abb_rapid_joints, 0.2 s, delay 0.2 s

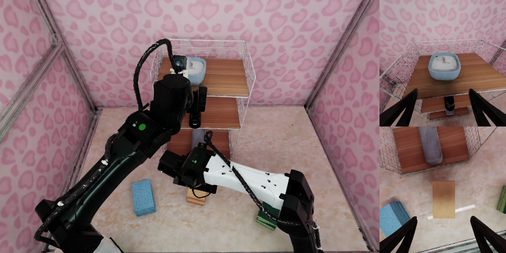R joints 63 116 107 -75 25 76, 248 31 157, 41 -10 -91, -25 -97 0, 93. L joints -42 89 105 -32 -30 -9, 391 71 458, 95 -17 -24, -18 -98 1, 94. Camera -111 55 885, 64 0 -77, 0 -100 -1
T_ROB_R: MoveAbsJ [63.2,115.9,106.9,-74.6,24.7,76.1], vmax, fine, tool0;
T_ROB_R: g_MoveTo 93.1;
T_ROB_L: MoveAbsJ [-41.8,88.7,105.4,-32.4,-29.9,-8.5], vmax, fine, tool0;
T_ROB_L: g_MoveTo 93.6;

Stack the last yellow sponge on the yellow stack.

T_ROB_R: MoveAbsJ [63.2,115.9,106.9,-74.6,24.7,76.2], vmax, fine, tool0;
T_ROB_R: g_MoveTo 94.4;
T_ROB_L: MoveAbsJ [-42.0,89.4,106.2,-33.9,-30.1,-8.7], vmax, fine, tool0;
T_ROB_L: g_MoveTo 94.4;
